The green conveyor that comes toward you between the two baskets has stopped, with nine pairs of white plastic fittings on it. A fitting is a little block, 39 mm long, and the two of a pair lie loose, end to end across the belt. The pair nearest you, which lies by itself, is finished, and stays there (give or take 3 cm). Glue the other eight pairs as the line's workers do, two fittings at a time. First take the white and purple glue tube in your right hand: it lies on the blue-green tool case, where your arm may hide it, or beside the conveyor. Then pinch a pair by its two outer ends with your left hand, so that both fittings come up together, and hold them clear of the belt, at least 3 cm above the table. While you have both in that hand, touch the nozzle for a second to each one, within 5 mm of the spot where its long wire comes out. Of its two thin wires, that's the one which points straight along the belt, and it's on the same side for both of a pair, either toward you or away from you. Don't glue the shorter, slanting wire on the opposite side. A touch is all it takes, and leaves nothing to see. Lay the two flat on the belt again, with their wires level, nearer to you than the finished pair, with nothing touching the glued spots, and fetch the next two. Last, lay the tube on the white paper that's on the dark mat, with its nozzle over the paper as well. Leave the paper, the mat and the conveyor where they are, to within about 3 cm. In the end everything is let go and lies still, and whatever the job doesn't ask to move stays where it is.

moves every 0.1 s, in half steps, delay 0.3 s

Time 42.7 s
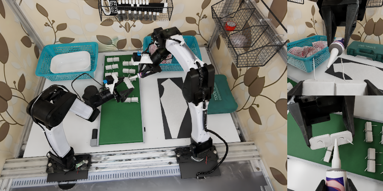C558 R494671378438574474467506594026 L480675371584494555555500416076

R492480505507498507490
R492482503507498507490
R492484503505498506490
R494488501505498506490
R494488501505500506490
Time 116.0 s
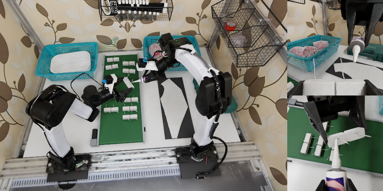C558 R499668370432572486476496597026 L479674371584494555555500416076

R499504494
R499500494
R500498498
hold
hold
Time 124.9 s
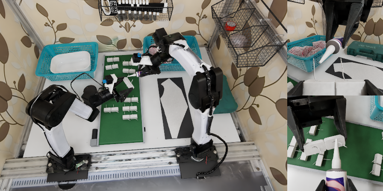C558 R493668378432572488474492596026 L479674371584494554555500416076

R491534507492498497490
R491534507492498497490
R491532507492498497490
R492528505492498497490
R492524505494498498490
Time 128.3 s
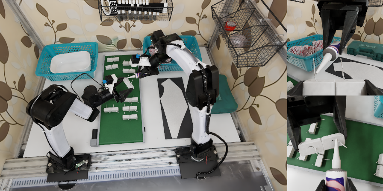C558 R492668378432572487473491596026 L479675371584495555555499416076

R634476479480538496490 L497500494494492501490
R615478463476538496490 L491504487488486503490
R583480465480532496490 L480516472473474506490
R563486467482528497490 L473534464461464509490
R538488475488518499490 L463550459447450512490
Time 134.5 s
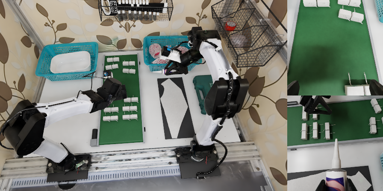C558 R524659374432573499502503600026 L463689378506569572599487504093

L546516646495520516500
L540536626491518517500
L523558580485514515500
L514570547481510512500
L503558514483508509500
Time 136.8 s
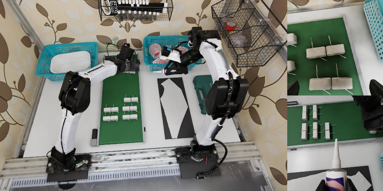C558 R524659374432573499502503600026 L476696420508573568600498491093

L496520500
L496514500498498502500
L496514498498498502500
L496520498496498504500
L496520498
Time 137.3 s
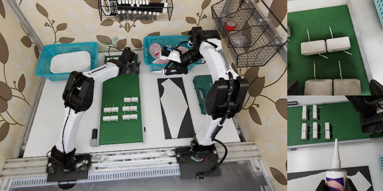C558 R524659374432573499502503600026 L475704420506576565600500491093

L496520498
L494516496496498504500
L496512496
L496508498
L496506498
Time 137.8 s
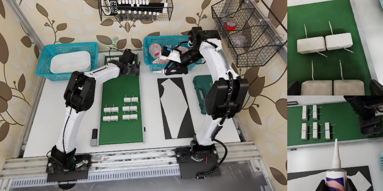C558 R524659374432573499502503600026 L475707420505577564600501491093

L496502496
L494502496
L494502496
L494502496
L496502496
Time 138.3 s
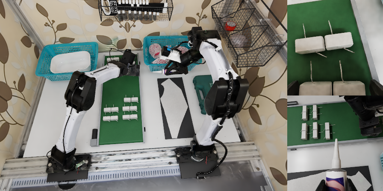C558 R524659374432573499502503600026 L475708420505577563600501491093

L496500498
hold
hold
hold
hold
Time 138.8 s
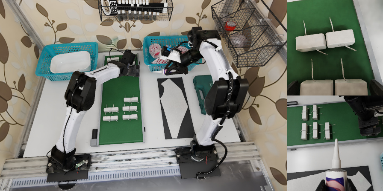C558 R524659374432573499502503600026 L474709419504578562600502491093

hold
L502498500500500498467
L502498500500500498467
L502498500500500500482
L502498500500500500485
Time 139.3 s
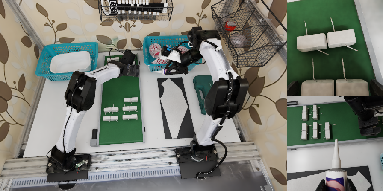C558 R524659374432573499502503600026 L474709419503578562600503492086

L502498500500500500485
L502498500502500498485
L502476502504500496490
L504456504508500495490
L503422506515500491490
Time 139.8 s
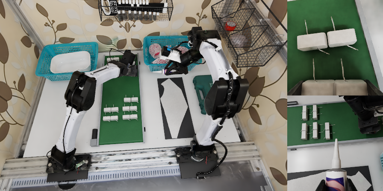C558 R524659374432573499502503600026 L474709419503578562600503492076

L505388508521500488490
L509356493532510483490
L510340477540518475490
L513366443548534472490
L524394426557548469490
L529418412561558467490
L539418415565564465490
L543404417571566462490
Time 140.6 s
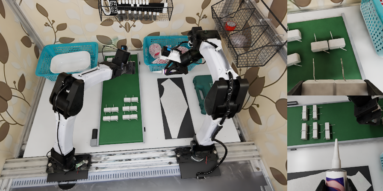C558 R524659374432573499502503600026 L473693412514568572599495485076

L543386415578566458490
L540380409580568456490
L538378403580568456490
R485498493500494500490 L534380402578564460490
R467498485500490500490 L530384400575562462490
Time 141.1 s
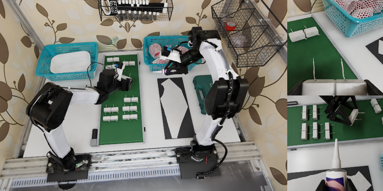C558 R524659374432573499502503600026 L475692390553541575584487448076

R436500469502478500490 L525396414567552467490
R407500454504468500490 L518420425554544474490
R395508455510466503490 L513446445537530485490
R397518463518468505490 L507460460527520492490
R417534483514478505490 L502472472518512496490
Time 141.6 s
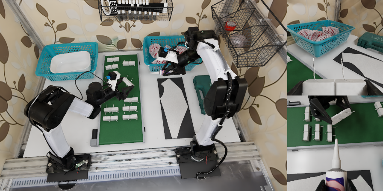C558 R517659371432573494493502600026 L479680375579505562562492422076

R434538497512484503490 L500482480514508497490
R457534512506492502490 L499490482510506499490
R472542518498496498490 L499494484508506501490
R485540513492500497490 L499498488506504500490
R490526503494500498490 L499496492
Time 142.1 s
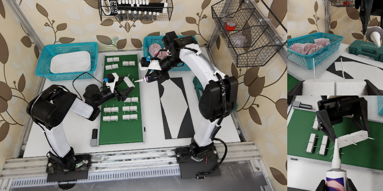C558 R501664367432572487477495597026 L480675372582496557557497418076

R492508497 L498496496
R493502493
R493502491
R495502492
R495502494
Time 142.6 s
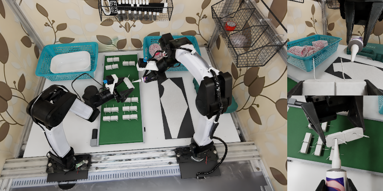C558 R499668370433573486477497597026 L480675370584494554555500416076

R497504494
R498502496
R500502496
hold
hold
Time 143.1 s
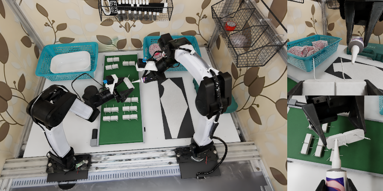C558 R499669369433572485476497597026 L480675370584494555555500416076

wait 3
R498504502
R494510505498498500490
R493518507496498498490
R491522507494498498490
R493522509494498498490
R493520509494498498490
R495518510
R495514510
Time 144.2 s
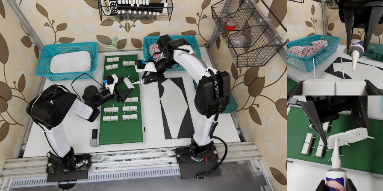C558 R498671369433573483476500597026 L480675370584495555555500416076

R495512508496500500490
R495514510
R495514508
R495510508
R495508508
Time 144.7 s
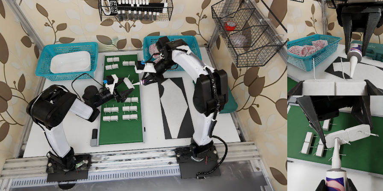C558 R498674369434573481475503597026 L480675370584495555555499416076

R496508506
R496508506
R498508506
R498506506
R498502504 L500496500
R498498504 L502492500
R498496502 L502490500
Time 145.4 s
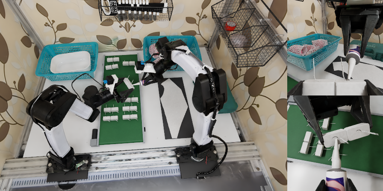C558 R498675370435573481476504597026 L480676370584496555555499416076

R498496502 L502490500
L502490500
L502492500
L502492500
L502494500
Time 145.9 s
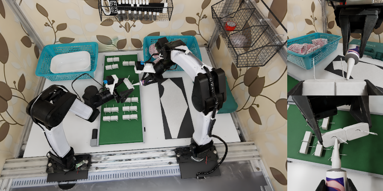C558 R497675370435573481475504597026 L480676370584496555555499416076

L502496500
L502496502
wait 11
R502486496504500500490
R502470494508500501490
R507442489516500505490
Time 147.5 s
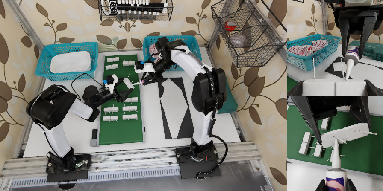C558 R497675370434573481475503597026 L480675371584495555555500416076

R509416483523500508490
R505410490527498510490 L498504498
R498414504527498510490 L497518494494500503490
R488444521520498506490 L499526494492500505490
R481470531514498503490 L499526494492500505490
R481504531504498500490 L497526494492500505490
R484536529494498496490 L496522496492500503490
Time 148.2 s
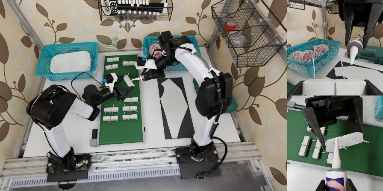C558 R497664371431571489476491597026 L480672371583491554555502416076

R488544523492498495490 L498516498494500503490
R490538519494498496490 L500508500
R493514511 L500504500
R495498508
R498488504
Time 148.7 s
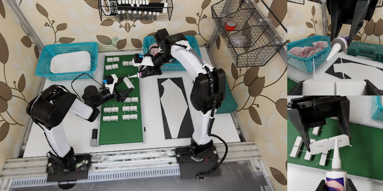C558 R494668376431572487475494597026 L480674371584494555555500416076

R498490502
R498490502
R498490502
R500490504
R500492504
R502494502
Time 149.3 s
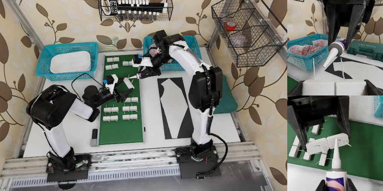C558 R493670377432572485475496597026 L480675371584495555555499416076

hold
hold
hold
hold
hold
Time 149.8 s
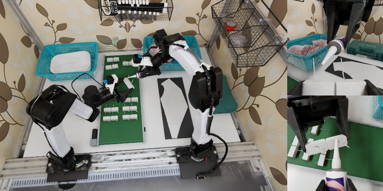C558 R493669377432572486474494596026 L480675371584495555555499416076

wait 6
R498500502
R494504505
R491510507498500500490
R489514509
R489522511494500498490
R489528511494500498490
R491532511492500497490
R493540507490500495490
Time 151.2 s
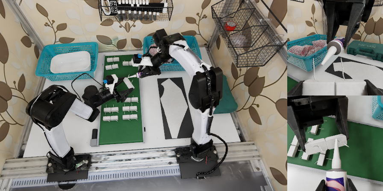C558 R493669377432572487474493596026 L480675371584495555555500416076

R493542507488500495490
R493542507488500495490
R493542507488500495490
R493536507490500497490
R494530505492500497490
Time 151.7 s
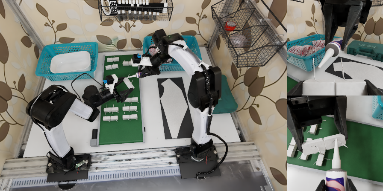C558 R493670378432572486474494596026 L480675371584495555555500416076

R494526505492500497490
R494524505492500497490
R494524505492500497490
R494526503492500497490
R496522500492500497490
R498514498
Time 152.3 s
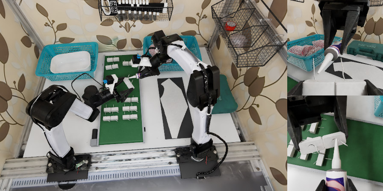C558 R492672379433572485474496596026 L480675371584495555555500416076

R498504498
hold
hold
hold
hold
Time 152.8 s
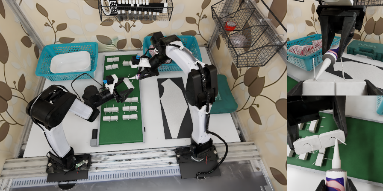C558 R492675379434573483474498596026 L480675371584495555555499416076

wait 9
R502484496504500502490
R502468494508500505490
R507438489517500507490
R509406483525500510490
R543396488527500512490
R578402498525502512490
R616434500508516505490
R644460502494532500490
R638472485486538497490 L503506492492494501490
